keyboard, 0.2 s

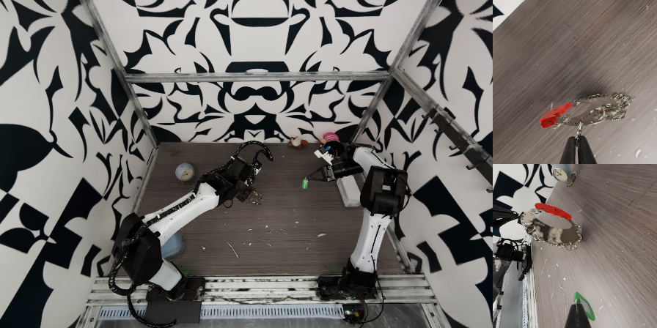R 283 734 515, -92 40 -1, 32 76 57, 1. L -6 694 445, 24 79 56, 74 22 -63, 1. Camera 885, 0 78 62, 100 -1 0

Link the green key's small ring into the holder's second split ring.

R> x1 L> a1 i3 e5 j3 x1
